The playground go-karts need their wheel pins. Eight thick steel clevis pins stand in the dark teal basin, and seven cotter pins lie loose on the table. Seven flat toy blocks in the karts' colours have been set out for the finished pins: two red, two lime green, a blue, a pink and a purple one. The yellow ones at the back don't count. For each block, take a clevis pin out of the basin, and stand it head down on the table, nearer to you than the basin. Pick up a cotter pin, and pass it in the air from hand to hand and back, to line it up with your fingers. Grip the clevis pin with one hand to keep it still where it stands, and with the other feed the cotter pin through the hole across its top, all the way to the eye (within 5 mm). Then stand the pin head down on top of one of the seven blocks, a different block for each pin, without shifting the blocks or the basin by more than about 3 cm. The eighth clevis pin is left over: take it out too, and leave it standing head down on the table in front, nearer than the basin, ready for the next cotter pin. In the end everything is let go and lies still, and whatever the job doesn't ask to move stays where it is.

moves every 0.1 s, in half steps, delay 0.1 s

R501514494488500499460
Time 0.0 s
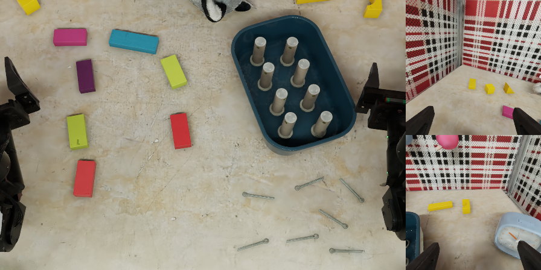C568 R584682351519518597598494482090 L416675348468502595594492532091

R501528488476500498460
R489506485470498499460
R477478488470494501481
R453464492464486503489
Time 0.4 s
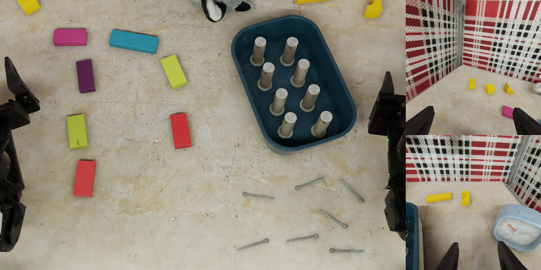C568 R583683350518527595598492483039 L416675348468502595594492532091

R435474491454480504500
R427508486440474503500
R426532478430474502500
R431542472426474502500
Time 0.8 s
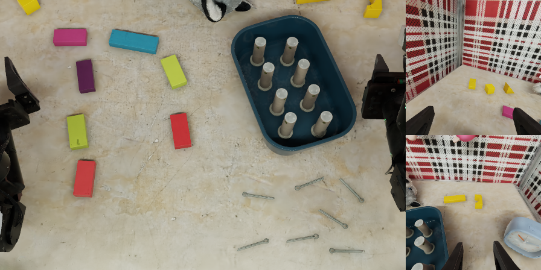C568 R574673351509540591599491494034 L416675348468502595594492532091

R431538468426474502500
R433536469426476502500
R433536469426476502500
R430532478432478502500
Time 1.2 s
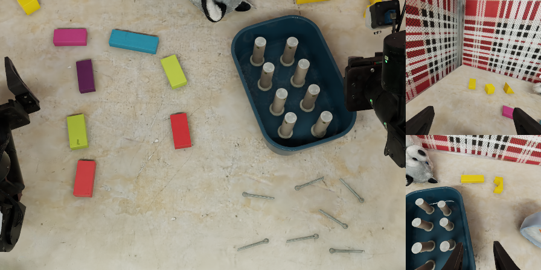C568 R563674352498565576599492510034 L416675348468502595594492532091

R426528484440478503500
R435538489450482502500
R447548492460486501500
R471554484470492501500
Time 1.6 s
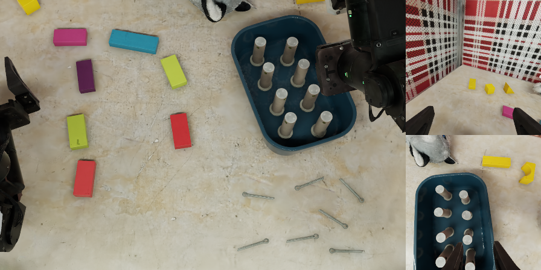C568 R552677353490582556597496522034 L416675348468502595594492532091

R486550481478496500500
R493528485486498501500
R495518488492500503500
R495516488492500503500
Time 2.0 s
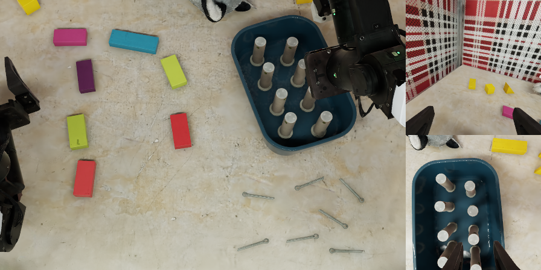C568 R550682352490587549597498525034 L416675348468502595594492532091

R495514490492500503500
R495514490492500503500
R495512490494500501500
R497512492494500501500
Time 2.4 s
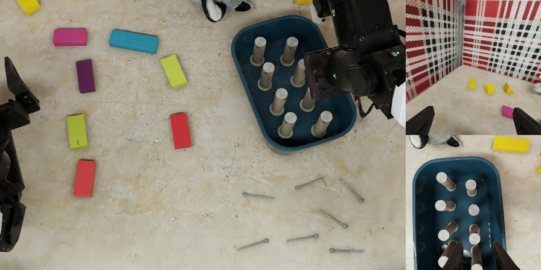C568 R550683352489587548597498525034 L416675348468502595594492532091

R498508494
R499506494
R500504496
hold
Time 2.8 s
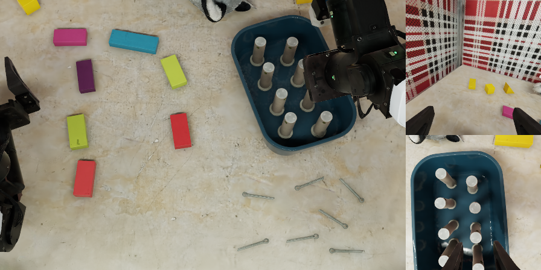C568 R550684351489588546597499525034 L416675348468502595594492532091

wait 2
R497504508504500502500
R495506516508500503500
R493532515508500503500
R495554512508500501500
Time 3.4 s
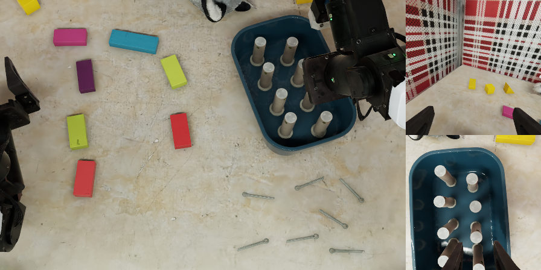C568 R550686351489588545597499525034 L416675348468502595594492532091

R497564506504500502500
R497560506504500500500
R497534514506500501500
R496518518508500501500
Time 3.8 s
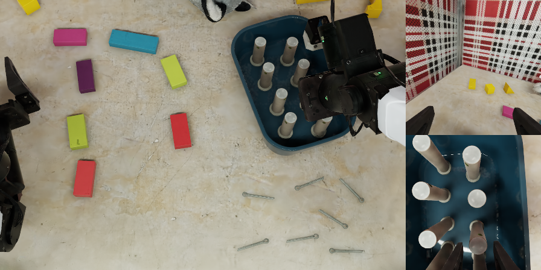C568 R550698348490590542597499525034 L416675348468502595594492532091

R496502520510502503500
R498496518508500501500
R497494516508500501500
R497494514506500501500
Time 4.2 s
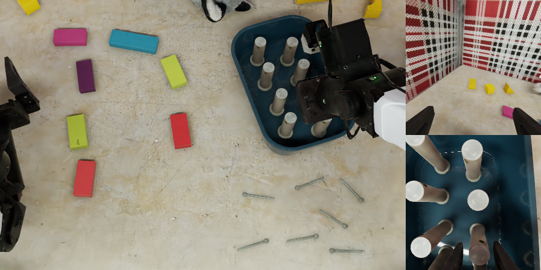C568 R550700348489590543597500525034 L416675348468502595594492532091

R499494514506500501500
R499494512
R499496510
R501496508
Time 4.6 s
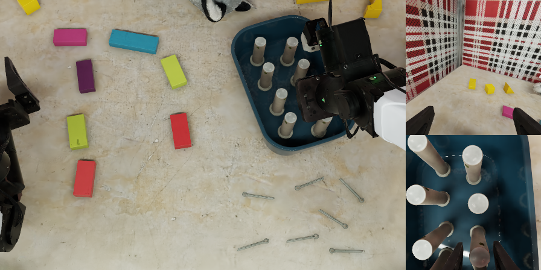C568 R549699349489589545597500525034 L416675348468502595594492532091

R500498504
hold
hold
hold
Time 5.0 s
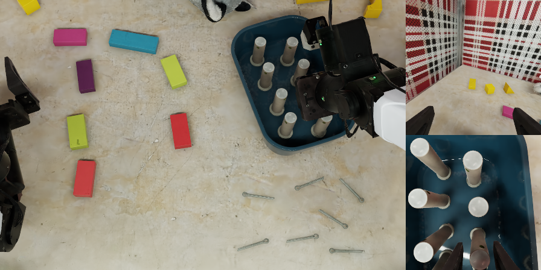C568 R549699350488588546597500525034 L416675348468502595594492532091

hold
R502500500500500500467
R502500500500500500467
R500500500500500500482
R500500500500500500481
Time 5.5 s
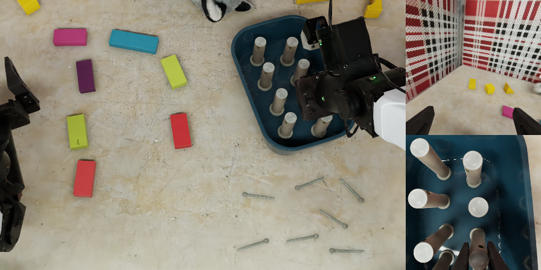C568 R549699350489588546597500525020 L416675348468502595594492532091

R500500500500500500481
R503496492496500498490
R504492482492500497490
R506468477490498497490
R506442473488498495490
R502400480492492497490
R496360494502486500490
R488346501510478503490
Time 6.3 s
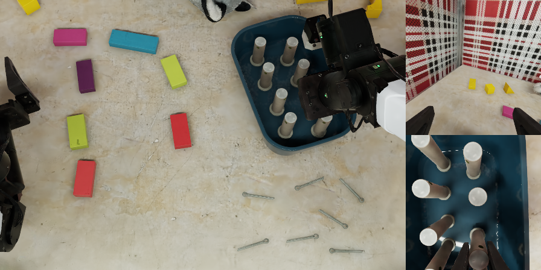C568 R550694348490592539596499527020 L416675348468502595594492532091

R482354496512472505490
R463398467506462503490
R447432446502454502490
R428458426500444500490
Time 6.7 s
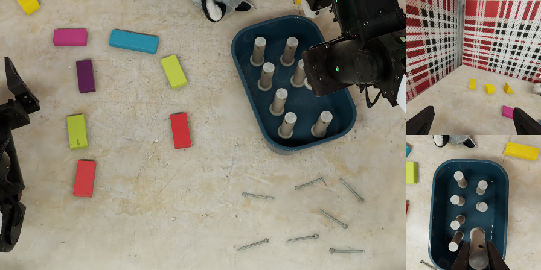C568 R546676349483589543592499539020 L416675348468502595594492532091

R409464415502434502490
R404468412504428504490
R410472409504426504490
R414478411504424504490
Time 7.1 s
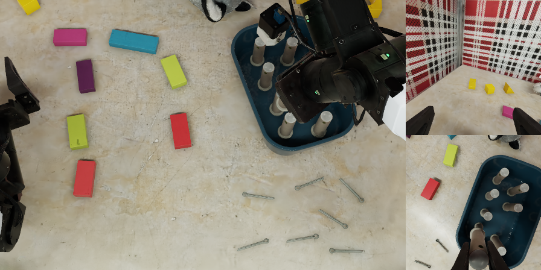C568 R532673338471589534575499566020 L416675348468502595594492532091

R415480415504422506490
R413486417504422506490
R413490419506422505490
R413506419504424506490
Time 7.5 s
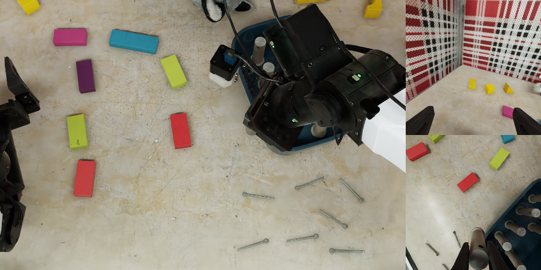C568 R519673326460589522546499589020 L416675348468502595594492532091

R415524423502424506490
R415540425500428504490
R414546429500432504490
R408546427503438508490
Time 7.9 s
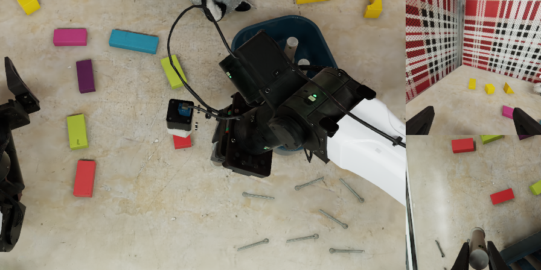C568 R506678315455589506510498599020 L416675348468502595594492532091

R404544430503442510490
R421552440503454510490
R436560451501464508490
R463558469499480506490
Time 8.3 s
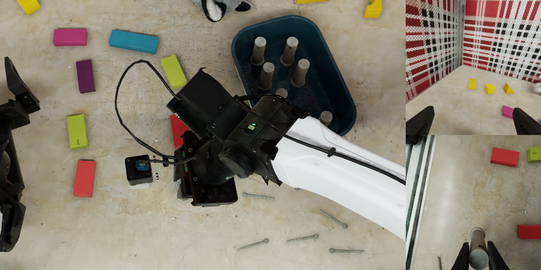C568 R493688304455589494483498598020 L416675348468502595594492532091

R480550480498488504490
R487532489499494506490
R489520493499496508490
R489514493499496506490
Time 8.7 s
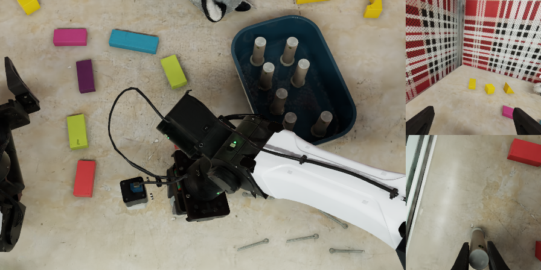C568 R491698301456589491478499597020 L416675348468502595594492532091

R493514491496496504490
R493508491496496504490
R493502491496496504490
R495500488496496502490
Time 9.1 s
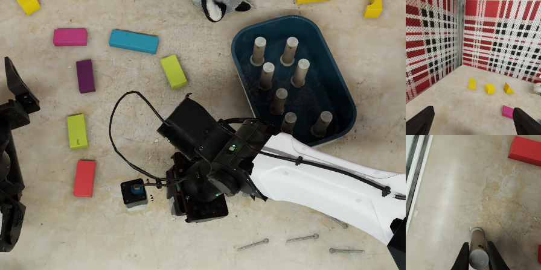C568 R491700302455589491477498597020 L416675348468502595594492532091

R497500488496496502490
R497500488496496502490
R497500488496496502490
R499500488496496502490
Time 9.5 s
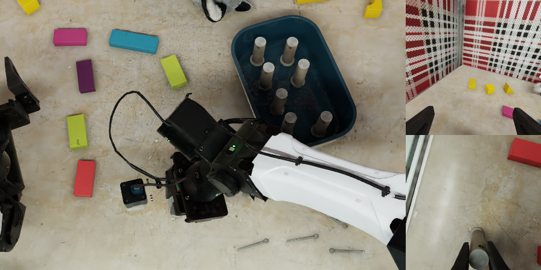C568 R490700302455589491477498597020 L416675348468502595594492532091

R499500490
R499500494
hold
hold
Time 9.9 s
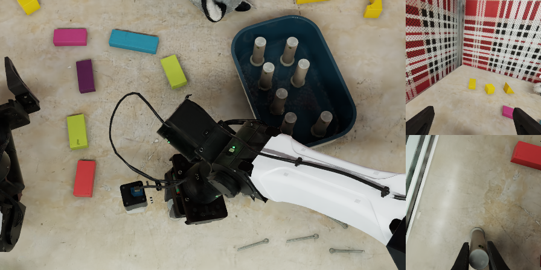C568 R490700301454588489476499597020 L416675348468502595594492532091

hold
R502500498498500498514 L500500500500500500460
R502500498498500498513 L500500500500500500460
R502500498498500498512 L500500500500500500460
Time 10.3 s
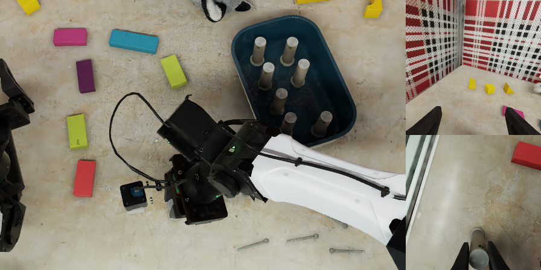C568 R490700300454588489475499597026 L416675348468502595594492532063

L500500500500500500463
L500500500500500500472
L500500500500500500490
hold
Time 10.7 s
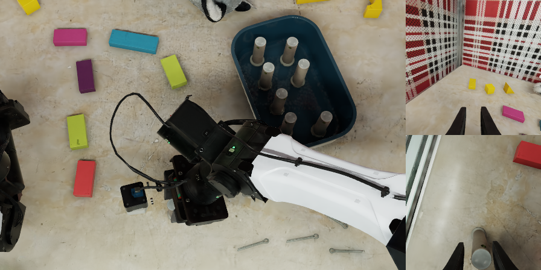C568 R490700300454588488475500597031 L416675348468502595594492532016

R498498504
R498498504
R504486502500502498500 L513538493476510504500
R510478495498500494500 L525576488451522510500
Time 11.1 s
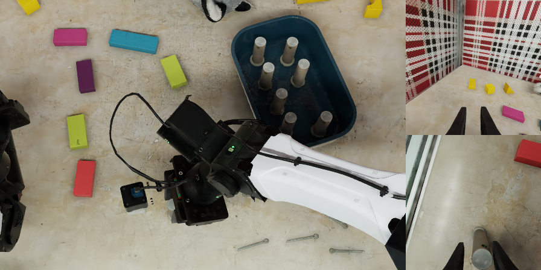C568 R490700300455588488475501597031 L416676348468502595594492532016

R512460497499500494500 L542572468437538513500
R512444501504500496500 L554560451429550514500
R540448495507502489500 L561524437433560512500
R565454488513502483500 L568506430432568508500
